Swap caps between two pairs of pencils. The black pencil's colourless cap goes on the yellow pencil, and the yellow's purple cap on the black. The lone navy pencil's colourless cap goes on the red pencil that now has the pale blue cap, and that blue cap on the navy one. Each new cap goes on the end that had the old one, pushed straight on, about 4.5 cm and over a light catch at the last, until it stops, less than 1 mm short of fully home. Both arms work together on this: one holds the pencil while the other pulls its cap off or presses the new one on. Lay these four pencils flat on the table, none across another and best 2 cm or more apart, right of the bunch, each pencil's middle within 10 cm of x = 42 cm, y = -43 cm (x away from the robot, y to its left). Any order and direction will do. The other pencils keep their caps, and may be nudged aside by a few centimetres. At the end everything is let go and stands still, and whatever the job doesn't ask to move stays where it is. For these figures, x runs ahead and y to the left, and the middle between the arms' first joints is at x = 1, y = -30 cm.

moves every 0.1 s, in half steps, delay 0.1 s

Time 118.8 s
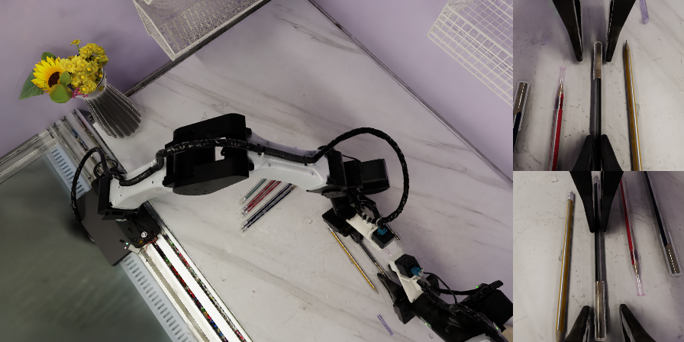C573 R573690253460572557583501556028 L560692270539571441417499444005

R499496502
hold
hold
R496498499500500500472
R491500495500502500472
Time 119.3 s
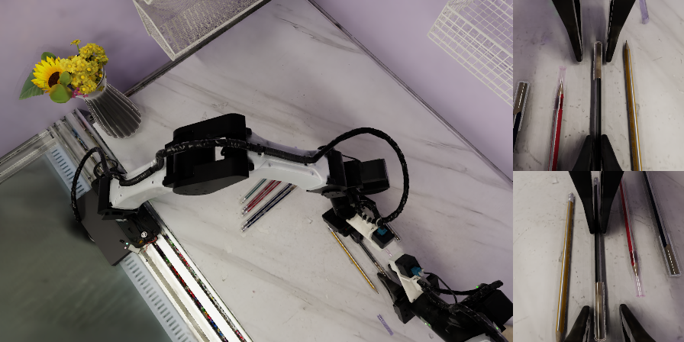C573 R573690253460571558583501556020 L560692270539571442417499444005

R493500497501502498489
R497498497500502497492
R498498496498502499492
R498498496498502499492
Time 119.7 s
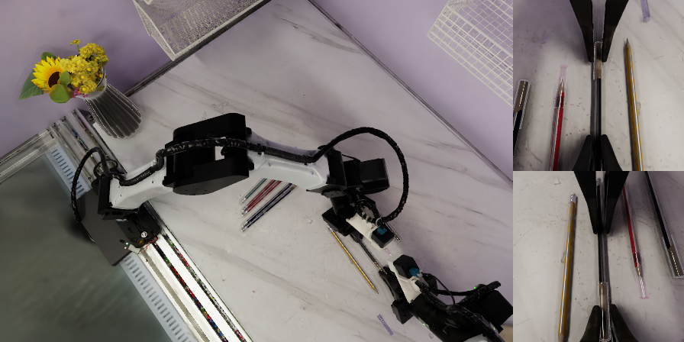C573 R572690253460571558583501556009 L560692271539572442417499444005

R502498491
R505496484497504497492
R513496474497506497492
R518496465494506498492
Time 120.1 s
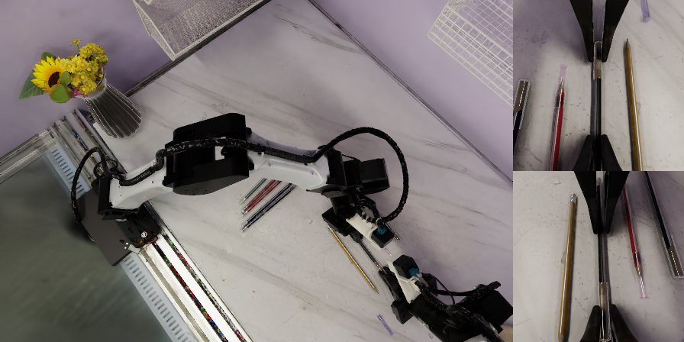C573 R572690253460571558583500556009 L559692271539572442417499444005

R526496454494504498492
R534496445495504496492
R529496454495504496492 L502498504
R528496459 L502498504
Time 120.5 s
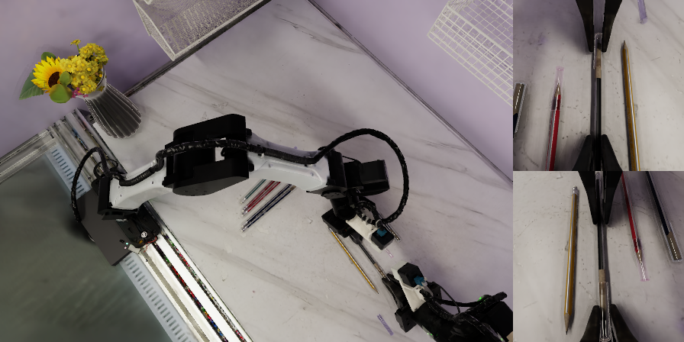C573 R574690248460570559584502555009 L559692270538571441417499445005

R525496466498498496492 L502498504
R527496463 L502500507
R526496467 L502500507
R522498476498496496492 L502500507
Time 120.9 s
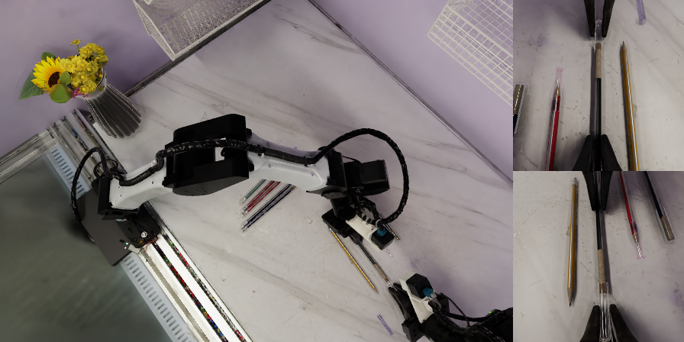C573 R577690244461570559585502553009 L559692270538571441417498445005

R516498480498494496492 L502500504
R515500478498494499492
R514502476
R512502479
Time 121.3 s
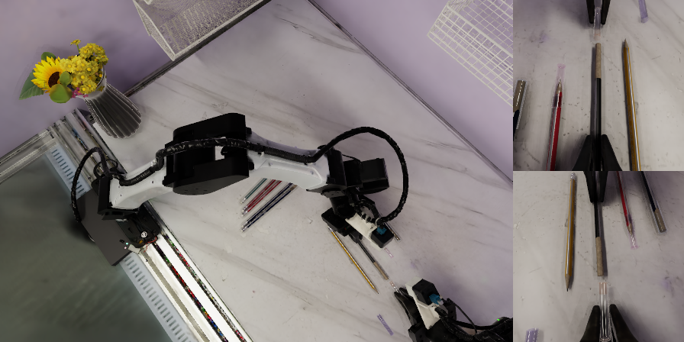C573 R579690241462570560584500554009 L559692270538571441417498444005

R505500484
R502500488
R502500491
R503500493
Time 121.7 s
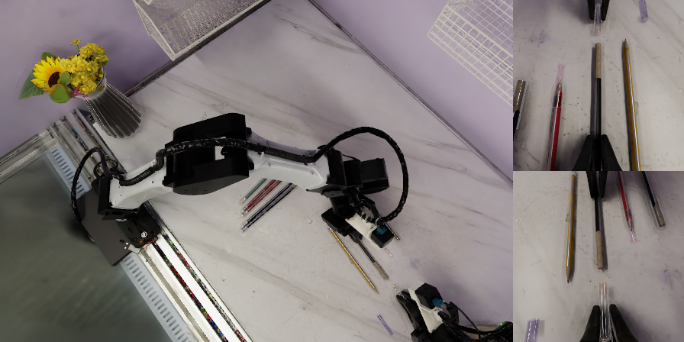C573 R580690240461570560584500554009 L559692270538571441417498444005

R503500493
R503502493
R502504491
R499504494
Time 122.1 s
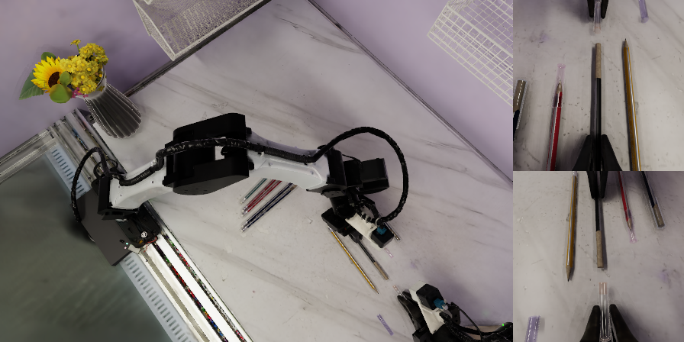C573 R580689240461570559583500555009 L559692270538571441417498444005

R500502497
hold
hold
hold
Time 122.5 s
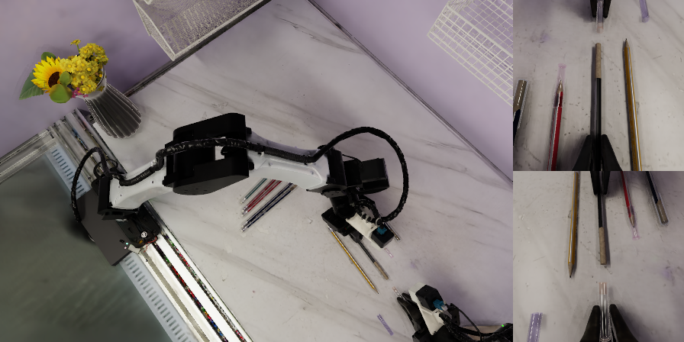C573 R580690239460571558583501555009 L559692271538572441417498444005

R502482501 L501498498501500498526
R502464501 L501498498500500500526
R502456501 L500468500500500500519
R500452500 L500438500
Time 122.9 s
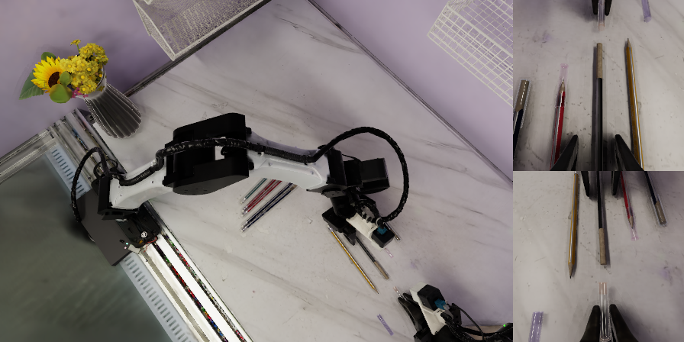C573 R581689239460571558583502555009 L560692271539572442417499444029

R498456499 L498436499
R498460496 L498422496
R499464492 L494418495
R498470483502498494492 L491428492
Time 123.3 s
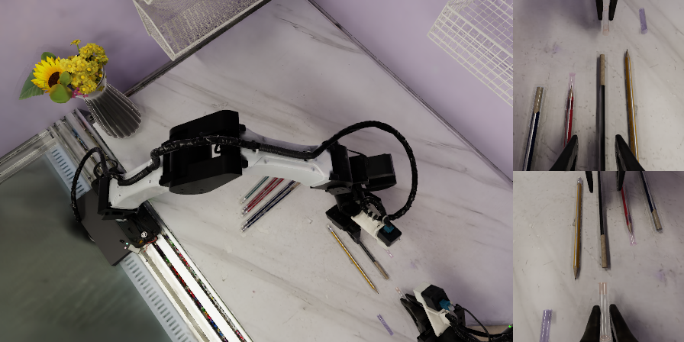C573 R580685239459571557583504555009 L561685271539572443418500443030

R497476475502498494492 L488440490
R492486468504498495492 L482460478
R489494463 L478474467
R483502461 L475484449
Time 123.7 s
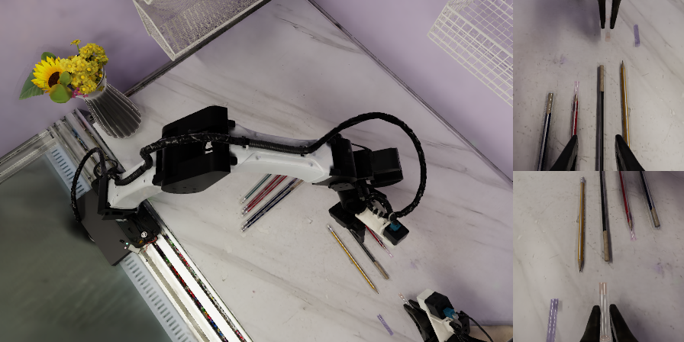C573 R581684235460571558583502555009 L561678271540572443418500443030

R483504463 L469494434
R484502472501496496492 L475512442
R488500480502496494492 L484524456
R492494488502496494492 L495532478
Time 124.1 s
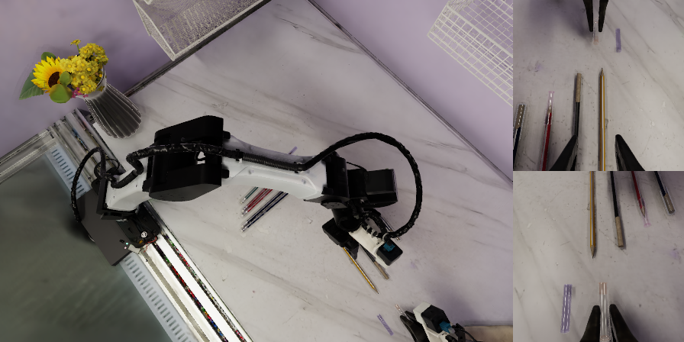C573 R579687230459571557583503556009 L556680262537573442417498445030

R493490492 L500532490
R495488496 L505530497497500495500
R495488496 L503534497
R494488498 L498540496
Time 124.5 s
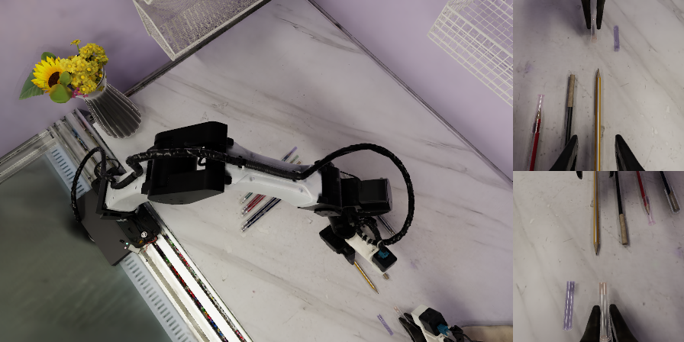C573 R579687229459571557582502557009 L556683260539572443417500444030

R494488498 L493546497
R495490496 L490548497
R497494497 L488548496498502506500
L488544496498502506500
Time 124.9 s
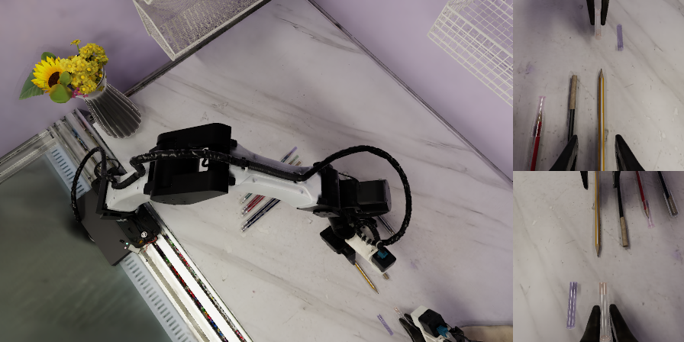C573 R578685229460571558582500557009 L557685260540571443417502444030

L488544496498502506500
L488546496498502506500
L487542497498502506500
L487538497498502506500
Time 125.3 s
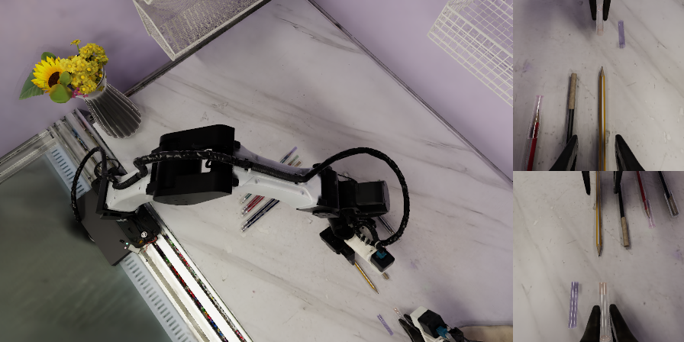C573 R578685229460571558582501557009 L557687260541571443417502444030

L487534497498502506500
L487530497498502506500
L485532496498502506500
L487528497498502506500
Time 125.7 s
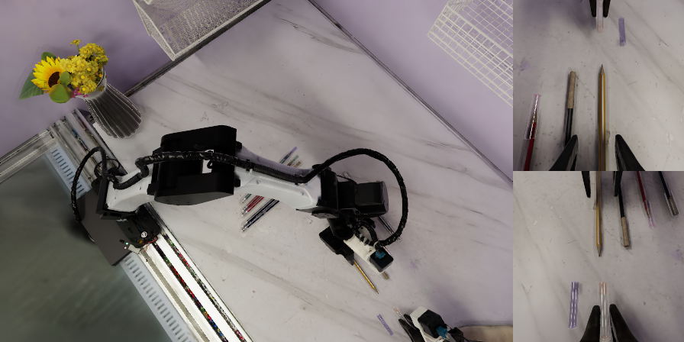C573 R578685229460571558582501557009 L557689260540571443417502444030

L491518495
L498504496
hold
L498500496
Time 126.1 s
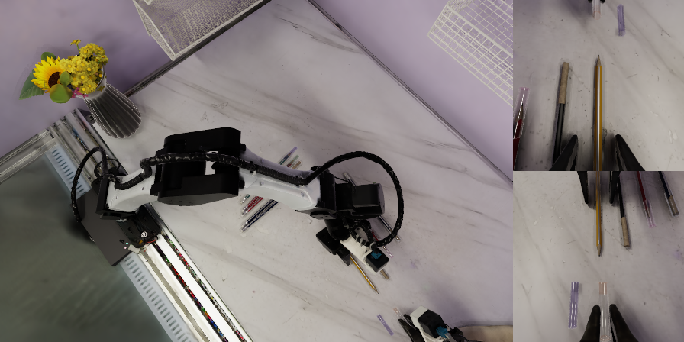C573 R578685229460571558582501557009 L556692260539572442417500444030

hold
hold
hold
hold
hold
